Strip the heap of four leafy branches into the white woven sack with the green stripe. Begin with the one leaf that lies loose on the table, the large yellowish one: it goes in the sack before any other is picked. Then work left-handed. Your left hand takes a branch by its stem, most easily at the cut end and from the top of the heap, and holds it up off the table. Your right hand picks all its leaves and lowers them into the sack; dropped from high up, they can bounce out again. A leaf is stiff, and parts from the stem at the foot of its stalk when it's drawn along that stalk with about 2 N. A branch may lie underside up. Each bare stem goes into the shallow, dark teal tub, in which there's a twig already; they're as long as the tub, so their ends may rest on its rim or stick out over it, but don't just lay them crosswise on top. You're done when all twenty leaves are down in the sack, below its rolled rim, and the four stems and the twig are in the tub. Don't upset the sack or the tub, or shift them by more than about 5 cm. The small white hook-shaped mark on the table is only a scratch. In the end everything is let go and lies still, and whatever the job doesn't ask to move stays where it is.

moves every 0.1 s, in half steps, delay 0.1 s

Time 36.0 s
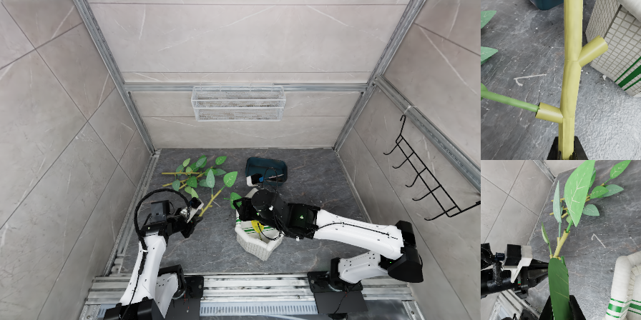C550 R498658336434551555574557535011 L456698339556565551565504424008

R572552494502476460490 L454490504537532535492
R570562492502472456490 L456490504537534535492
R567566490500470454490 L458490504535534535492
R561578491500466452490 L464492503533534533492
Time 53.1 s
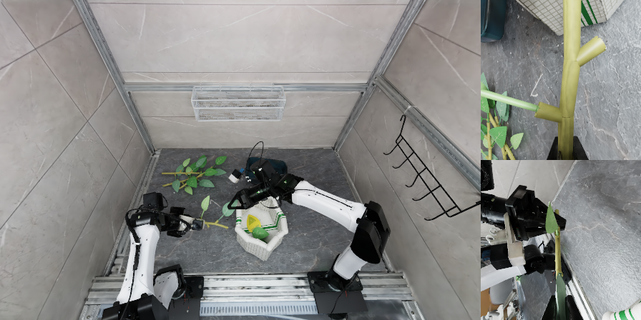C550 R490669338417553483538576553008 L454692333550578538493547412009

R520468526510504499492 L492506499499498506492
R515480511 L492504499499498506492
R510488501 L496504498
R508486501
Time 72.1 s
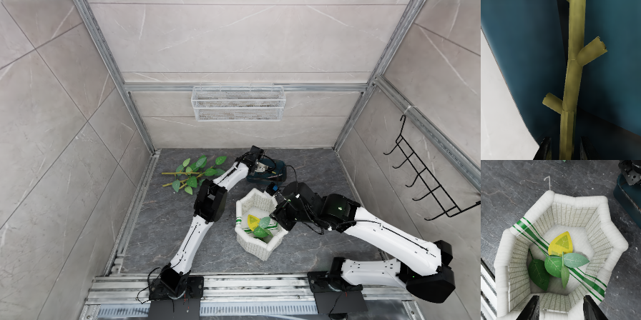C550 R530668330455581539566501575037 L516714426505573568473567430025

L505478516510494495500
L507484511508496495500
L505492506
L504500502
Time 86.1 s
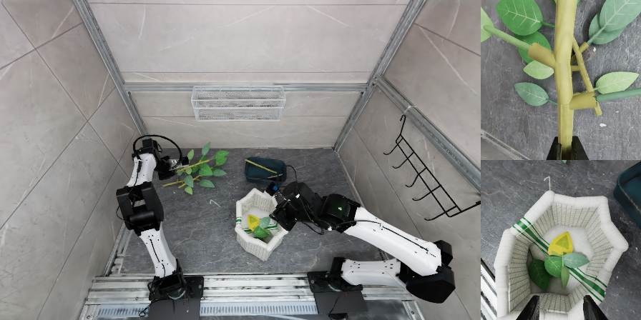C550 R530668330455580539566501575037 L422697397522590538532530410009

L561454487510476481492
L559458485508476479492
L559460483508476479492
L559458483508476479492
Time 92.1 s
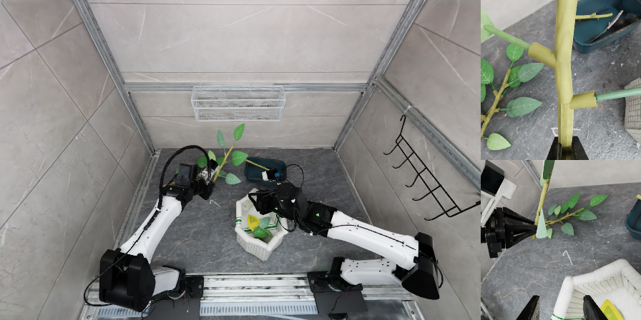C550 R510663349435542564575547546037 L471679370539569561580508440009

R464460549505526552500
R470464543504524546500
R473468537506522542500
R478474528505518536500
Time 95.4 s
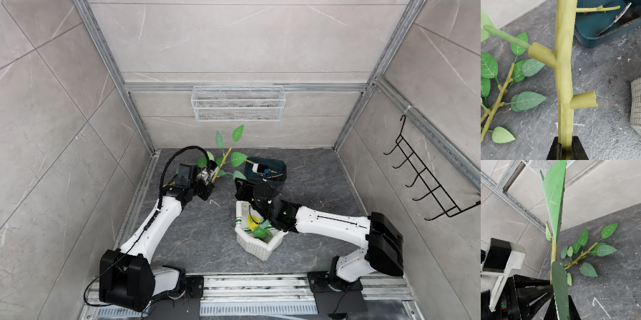C550 R496660362445521581569566530006 L469681369535571561581510442009

R505486490 L516492501501506494492
R503492492 L514494501501506494492
R500502496 L512494501501504494492
R500510498 L510494501
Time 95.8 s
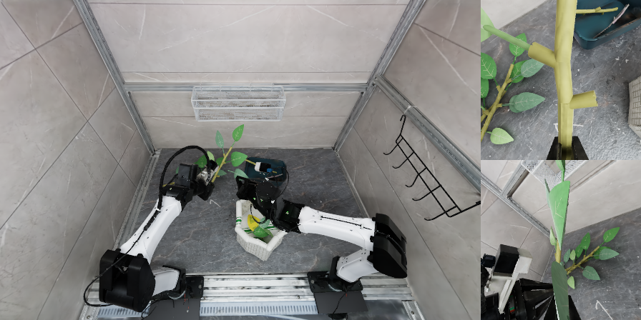C550 R497656361445519581568567531006 L469680369536571560580509441009

R498510498 L506496503
R498508498 L504496504
R498506498 L504496504
R498506498 L502496504
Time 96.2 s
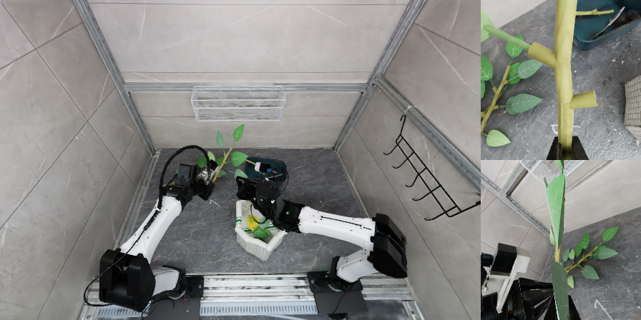C550 R498657361445520581568567530006 L470680369538571560580507440009

R498506498 L502496504
R498504498
R498504498
R498504498
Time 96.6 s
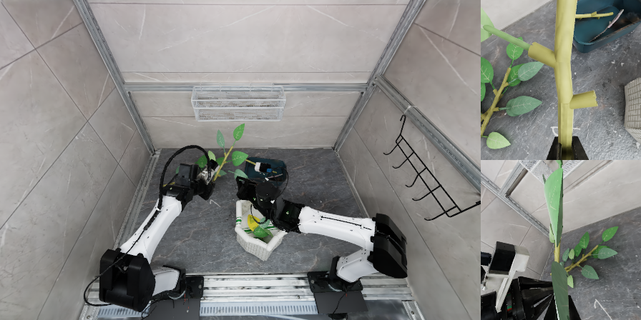C550 R498657361445520581568566530006 L471680369538570561580508440009

R498504498
R498504498
R515510485503496484495 L500522498502506504492
R532518471503492470495 L504542498505510506492
R547520460504488457495 L505564493507514509492
R552516457506488453495 L505582488505518512492
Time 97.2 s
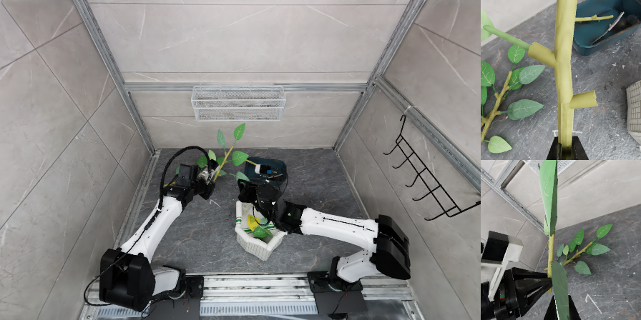C550 R500659359445524580573560532006 L471681370539568562579510440009

R552520457506486449495 L507580489507520513492
R552532457505486445495 L507572493511520511492
R554542457503484444495 L508562495513520511492
R554544457503484442495 L507556493513518509492
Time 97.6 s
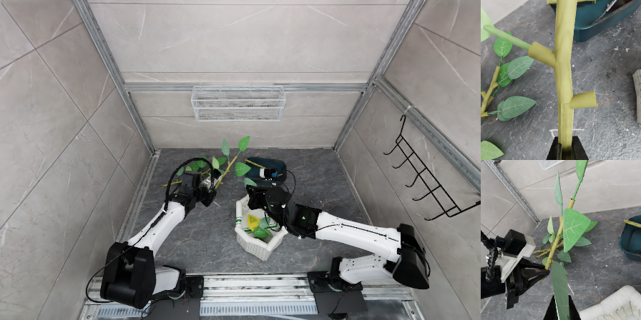C550 R508660352446533578582542539006 L471692369540569560574514434009

R553544461503484442495 L507544493511516509492
R549548464503484442495 L507540493509514507492
R546556472503486442495 L505534492507512505492
R542560476503486442495 L503534490505510506492
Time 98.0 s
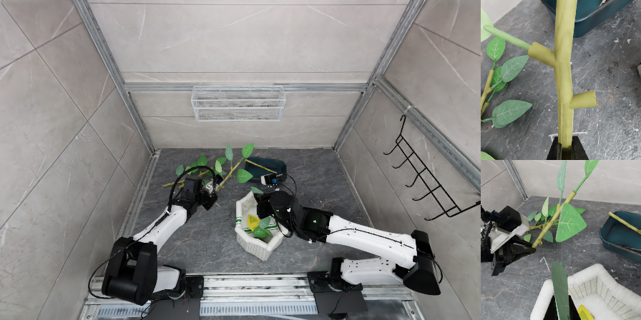C550 R515666345450547573586517548006 L473698369541567562569521431009

R537568487503488442495 L501532488503510506492
R532570493503488442495 L501530488500508504492
R522576502501490446495 L501526486498508504492
R513584507499490446495 L501524486498506504492
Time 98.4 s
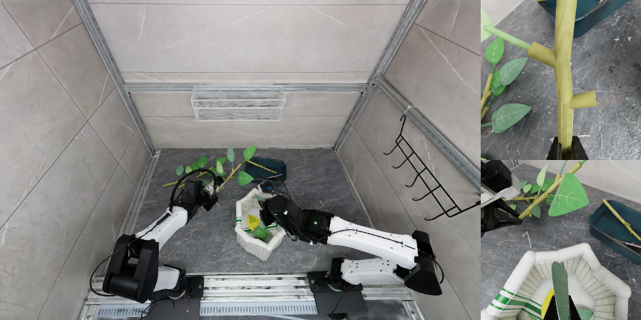C550 R519674343458558570583494555006 L473700369542566562568523430009

R507586511500492450495 L499524484496506502492
R507582511500492454495 L499524484496504502492
R505578512500494458495 L499526484494504503492
R505576512500494458495 L497522486496502502492
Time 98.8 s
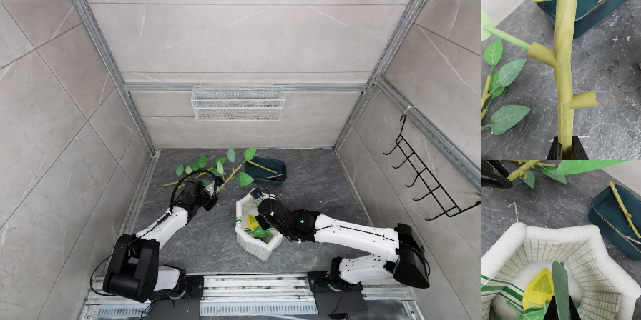C550 R519687344468567567577477560006 L473701368543566562567523429009

R507574509498496460495 L497512492
R507572505498496460495 L498504496
R508558501499496466495
R508546497502498472495 L500496502
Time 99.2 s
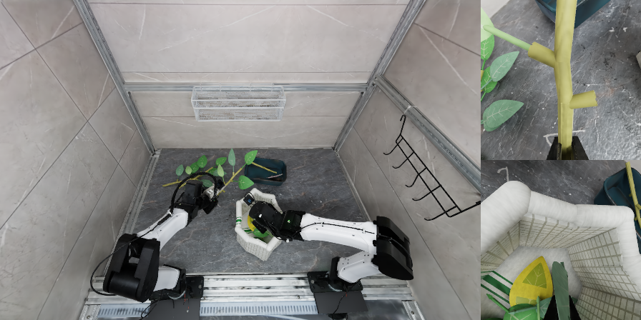C550 R519699344478574564568465564006 L473703367543567560566523428009

R508524501502500482495 L500496502
R508512503503502488495
R510504505503504490533
R510502505501504492533
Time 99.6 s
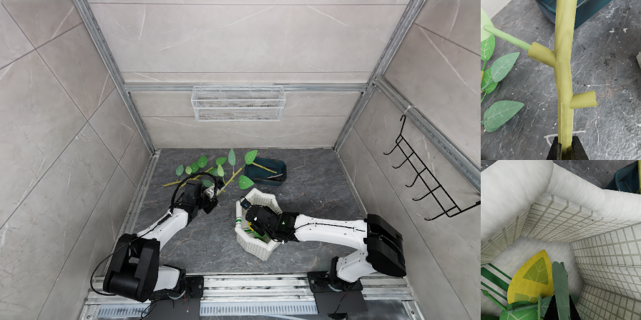C550 R518701344480575564566462565010 L473703367543567561566523428009

R503488510496508504523
R495474516492512519500
R490454521487514533500
R488436523484518546500
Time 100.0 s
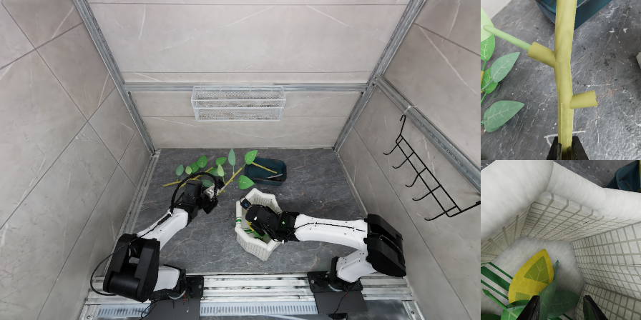C550 R518700344479576562568466565037 L473703367543567561566523428009

R488424525480518552500
R486420523481518556500
R488424521479516554500
R488428519477516554500
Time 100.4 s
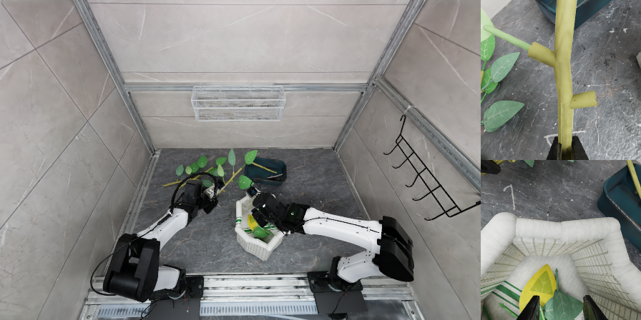C550 R518690348466574558579488561037 L473703367543567561566523428009

R486426519477516556500
R486420519477516556500
R486418521477514558500
R484412523479514558500
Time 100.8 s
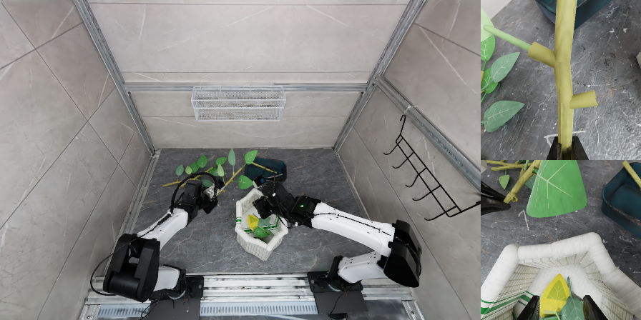C550 R517682351454570554583514554037 L473703367543567561566523428009

R483430518486510545500
R481432518488510543500
R483434518488510541500
R488430525490510541500
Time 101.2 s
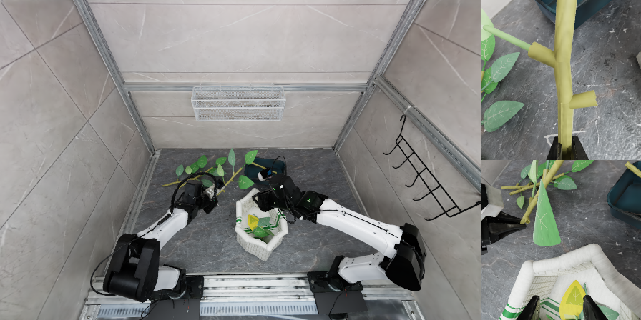C550 R517677353445567550582532547037 L473703367543567561566523428009

R488432521495508535500
R488436519497508532500
R488440519497506530500
R490442525496508528500
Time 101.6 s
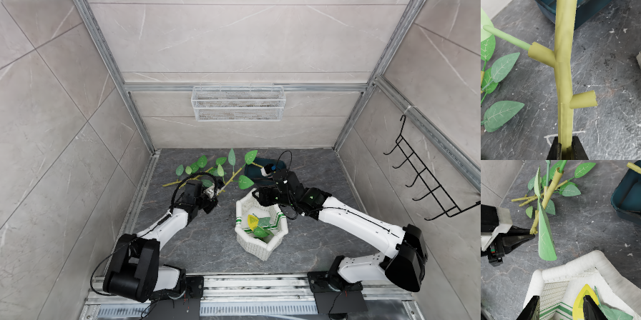C550 R516673354440564549580542543037 L473703367543567561566523428009

R492440527498508528500
R490442525498506528500
R490446523498506526500
R492450521500506524500
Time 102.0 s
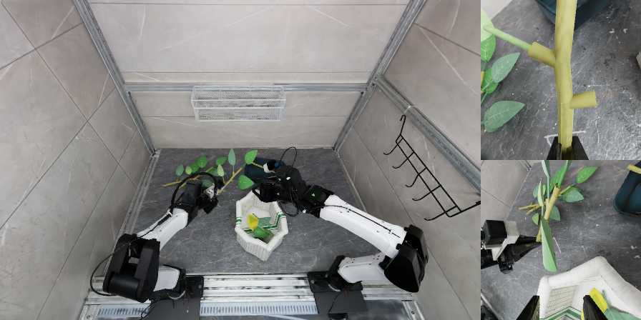C550 R516670357437560549578550538037 L473703367543567561566523428009

R492452519502504520500
R491458517503504516500
R493460517503504514500
R493460515505502514500
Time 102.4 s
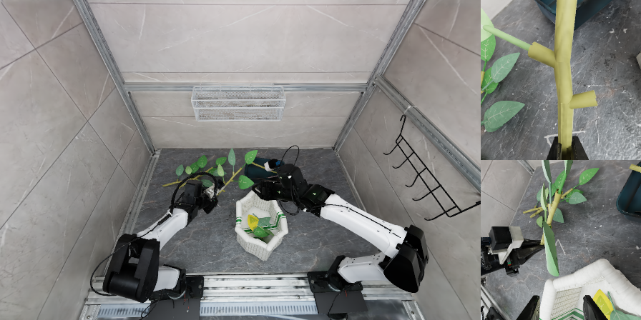C550 R516669357435559549576553537037 L473703367543567561566523428009

R493460515505502512500
R495468512505502510500
R497480508503502506500
R498494504
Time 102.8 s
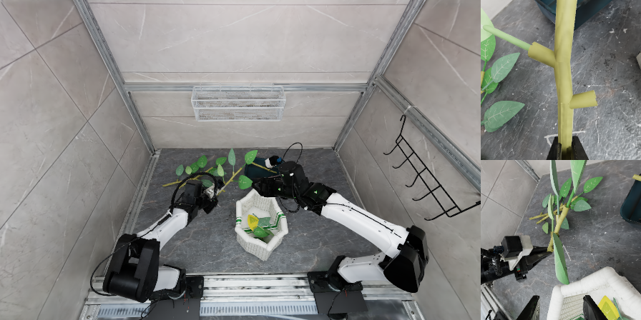C550 R515664359433554551574556537037 L473703367543567561566523428009

hold
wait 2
R489514511
R478526520502500500500
R464536529
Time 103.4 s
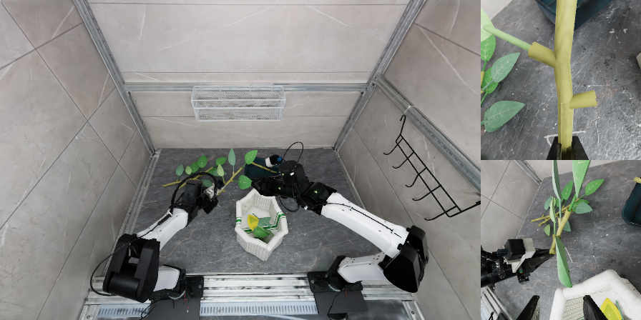C550 R514664360433554551574557537037 L473703367543567561566523428009

R458542530504500500500
R456540526
R456534524
R462530519
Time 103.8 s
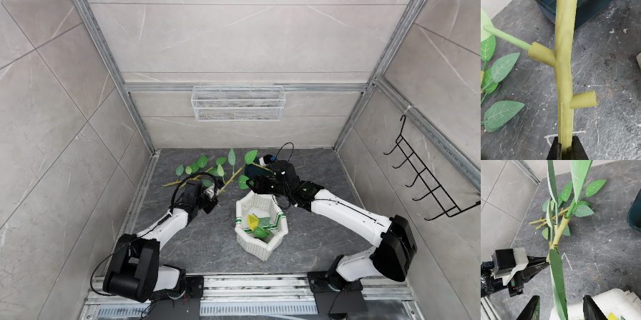C550 R509670365433554551573557537037 L473703367543567561566523428009

R465524517
R471514513
R477508510
R482506504502500500462
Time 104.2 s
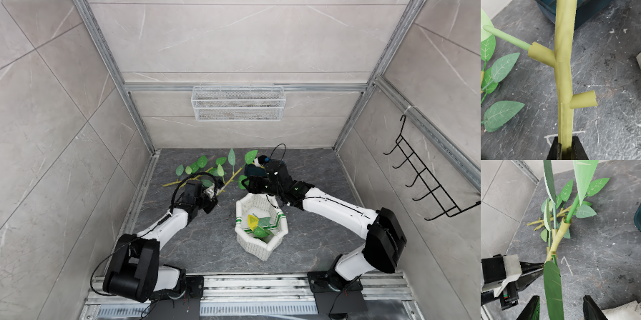C550 R505674368433553551573557537037 L473703367543567561566523428009

R488506501502500498462
R492506499500500498484
R496514498499502494489
R498514500499502494489
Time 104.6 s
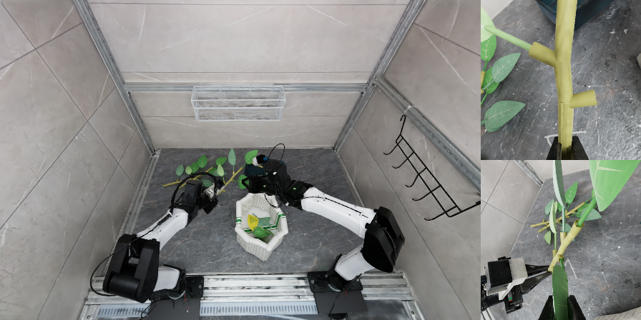C550 R503673368431552551572558538012 L473702368543567561566523429009

R498514500499502494489
R509500491501506494490
R522484482503512492490
R530474475505514492490
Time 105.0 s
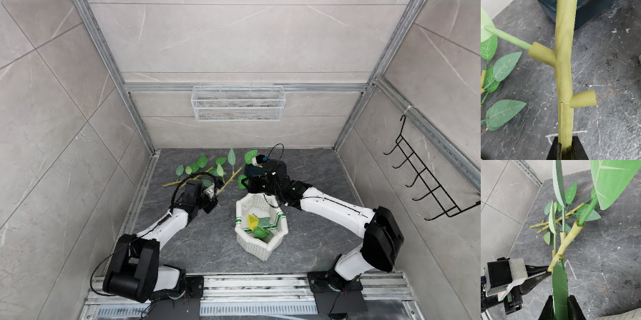C550 R503673368432552552573557538012 L473702368542567561567523429009

R540466472505514492490
R540462474505514492490
R538462477505512493490 L490504501
R533470483504510496490 L484510501497494506492
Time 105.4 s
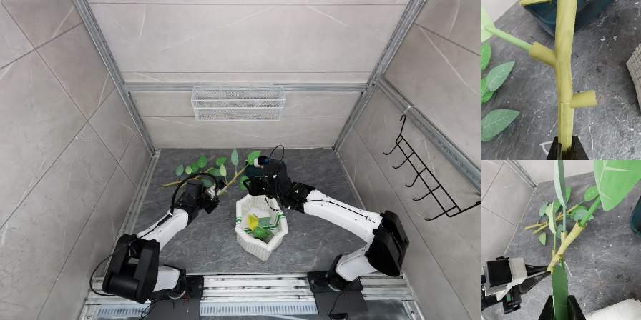C550 R505670365437554556577552536012 L476701367547565560563522426009

R527472490504508498490 L482510502495492507492
R515480491 L496508498
R509488491 L504504496
R507488489 L508500499
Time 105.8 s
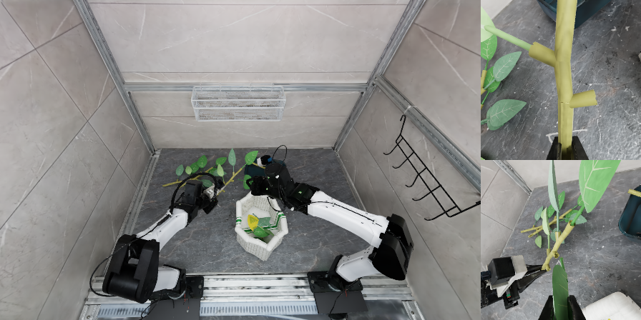C550 R508668364441554560580550534012 L472703367541568561566524429009

R507488489 L508498499
R505488490 L508498501
R503488494 L508500499
R502496496 L506500497
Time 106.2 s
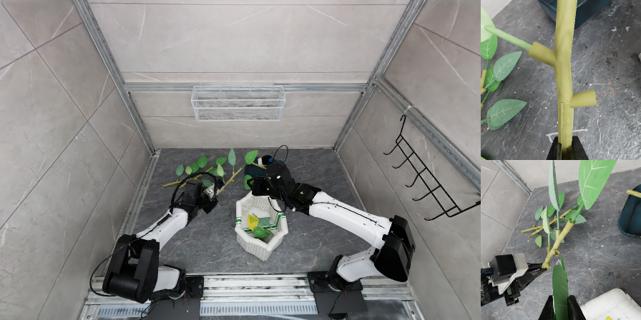C550 R509667363441553560580550534012 L472702368541568561566524429009

L504500498
L504500498
L504500498
hold
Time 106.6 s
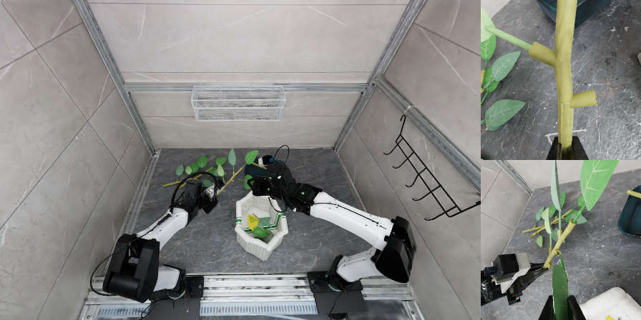C550 R509666363441553560579550534012 L473702367542568560566523428009

hold
hold
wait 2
R515502485503496490490
R527502467508492481490
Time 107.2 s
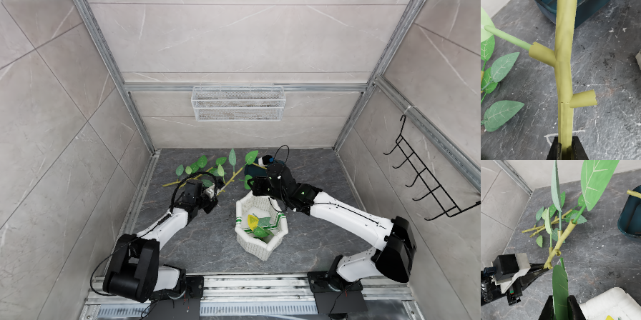C550 R509666363441554560580550534012 L473702367542568560565523428009

R540504452511488471490
R549510445513486465490
R552526447512486457490
R554540449510486451490
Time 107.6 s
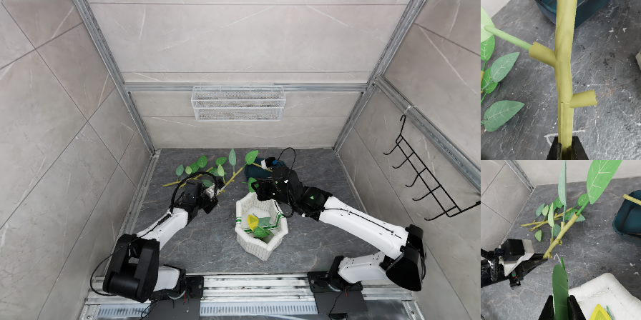C550 R514662355442555561582540542012 L473702367542568560565523428009

R552552451509486445490
R552556451509486443490
R547566460509484441490
R541574466509484439490
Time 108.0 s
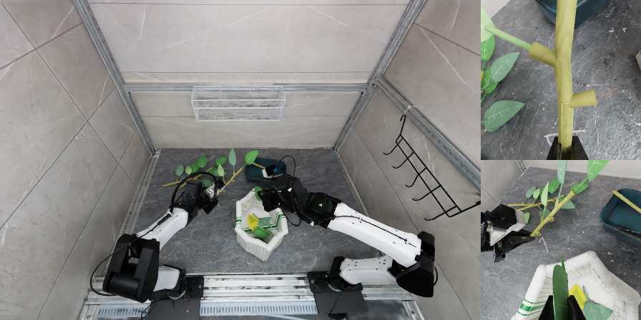C550 R519665348449562560584522550012 L473702367542568560565523428009

R532584479509486439490
R525592484507486439490
R516598495507486443490 L479496494508504505492
R510604501505488445490 L459492486515510509492
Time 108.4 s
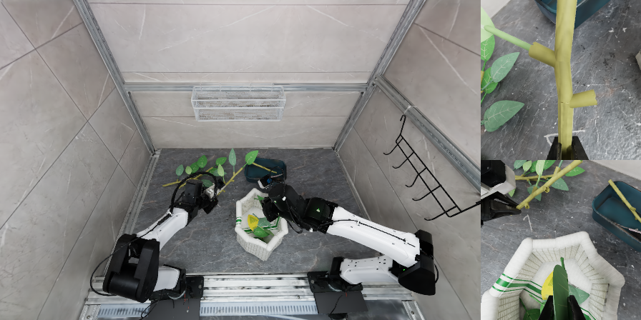C550 R521673343459569559582500557012 L473702367542568560565523428009

R508600505506488449490 L442490475521514514492
R503594508506488453490 L437484471525518516492
R501588508508488457490 L443484469528522518492
R497586508508488459490 L447488467525524516492
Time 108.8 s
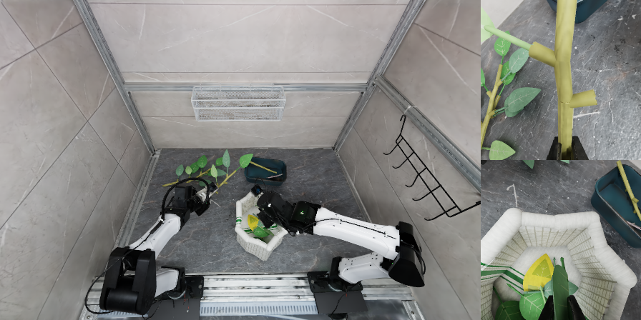C550 R521687343473576559575479563012 L462700365540563566562535429009

R499584506509488461490 L448494462525524516492
R501582506509488461490 L450496460525524516492
R504572504509490467490 L454498458525524516492
R508560501507492471490 L456496460525524516492
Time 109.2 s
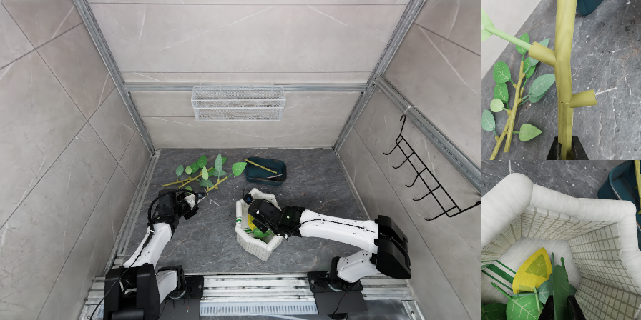C550 R519696343480578559568467566012 L452698361539558572556547431009

R510542503506494477490 L458498458526526518492
R510530503505498484490 L458500456526526518492
R512526503503500486527 L466504455526526520492
R514524503501500488527 L474506456526528520492
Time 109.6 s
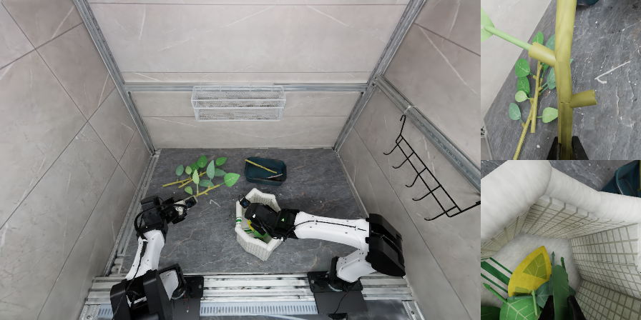C550 R519699343482577561564462567014 L440696357538551577548561437009

R508514505496500496521 L489508461524528520492
R505504508491500507500 L495508464520526518492
R498492504485500517500 L505510467518522519492
R494478503480500526500 L507512469516520519492
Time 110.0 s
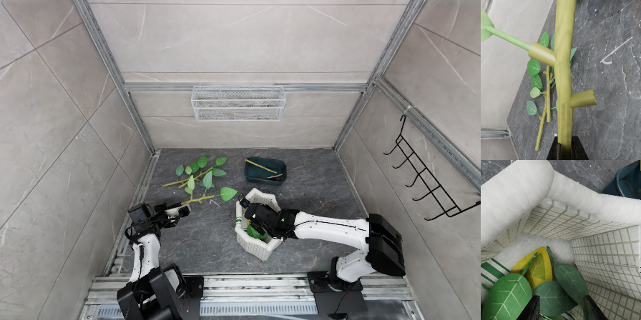C550 R518698343480578560565465568037 L434696353538545581533575442009

R489464493479500536500 L514516473514516517492
R483456485476500544500 L514516477511514515492
R478452478474500548500 L514514481507512507492
R477454472472500551500 L511508487504508504492
